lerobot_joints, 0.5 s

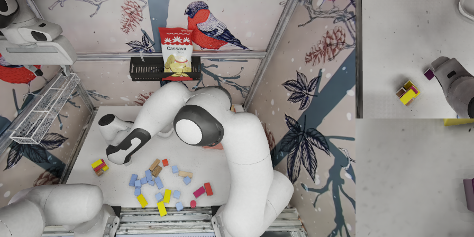R joints 36 34 26 -112 -20 142 -6, 294 235 98, -3 1 -100, 82 57 -2, 29. L joints 2 -34 4 -116 2 80 52, 339 353 578, -3 0 -100, -1 -100 0, 78. Camera -120 -58 881, 65 0 -76, -1 -100 0
{"right_j1.pos": 35.6, "right_j2.pos": 34.4, "right_j3.pos": 26.3, "right_j4.pos": -112.1, "right_j5.pos": -20.5, "right_j6.pos": 141.5, "right_j7.pos": -5.6, "right_grip.pos": 37, "left_j1.pos": 2.4, "left_j2.pos": -33.9, "left_j3.pos": 3.7, "left_j4.pos": -116.0, "left_j5.pos": 2.3, "left_j6.pos": 80.4, "left_j7.pos": 51.5, "left_grip.pos": 100}

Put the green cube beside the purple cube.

{"right_j1.pos": 38.1, "right_j2.pos": 45.6, "right_j3.pos": 24.2, "right_j4.pos": -96.4, "right_j5.pos": -25.3, "right_j6.pos": 136.8, "right_j7.pos": -13.4, "right_grip.pos": 29, "left_j1.pos": 2.4, "left_j2.pos": -33.9, "left_j3.pos": 3.7, "left_j4.pos": -116.0, "left_j5.pos": 2.3, "left_j6.pos": 80.4, "left_j7.pos": 51.5, "left_grip.pos": 100}
